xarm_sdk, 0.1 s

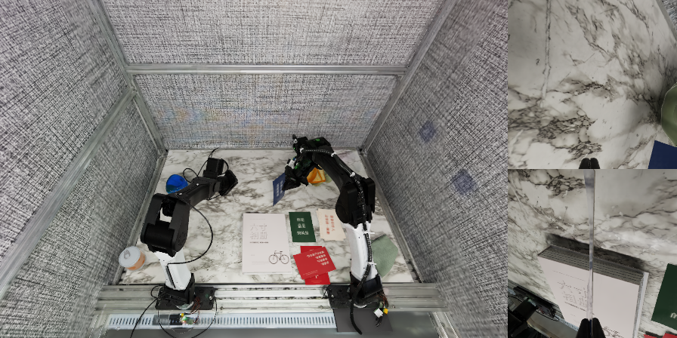R 385 -72 138, -20 53 -83, -12 -85 -51, 1. L 447 144 99, 55 -45 -70, 33 -65 68, 0. Camera -128 68 889, 64 -1 -77, -1 -100 0
right.set_servo_cartesian([385.1, -72.3, 137.8, -148.2, 13.2, 0.3])
right.set_gripper_position(8)
left.set_servo_cartesian([447.2, 143.6, 98.7, 136.0, -11.9, 38.3])
left.set_gripper_position(0)

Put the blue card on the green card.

right.set_servo_cartesian([373.6, -80.2, 152.5, -146.4, 12.1, 2.2])
right.set_gripper_position(0)
left.set_servo_cartesian([454.4, 153.1, 134.2, 133.2, -15.2, 39.3])
